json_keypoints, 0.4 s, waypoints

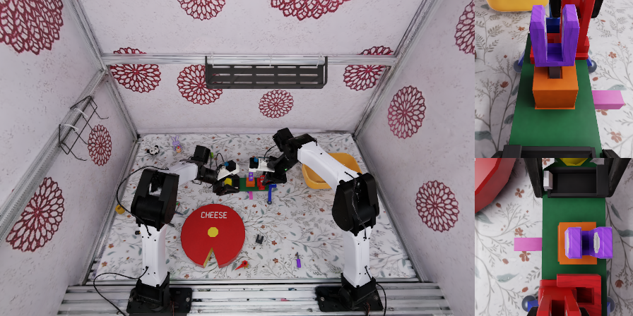R 387 -54 123, 0 48 -88, 100 0 0, 22. L 402 60 75, 1 -88 -48, -100 0 -1, 60. Camera -129 61 885, 64 -1 -77, -1 -100 0
{"right": {"points": [386.5, -111.5, 228.3, 366.0, -54.4, 122.7, 407.7, -54.3, 122.9]}, "left": {"points": [401.7, 164.9, 132.6, 362.5, 59.6, 74.5, 442.4, 59.7, 75.4]}}

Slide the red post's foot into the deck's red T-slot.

{"right": {"points": [411.3, -113.9, 232.7, 406.1, -54.6, 127.5, 435.6, -54.6, 130.2]}, "left": {"points": [392.5, 159.4, 128.2, 354.6, 54.9, 72.0, 422.0, 53.4, 69.8]}}
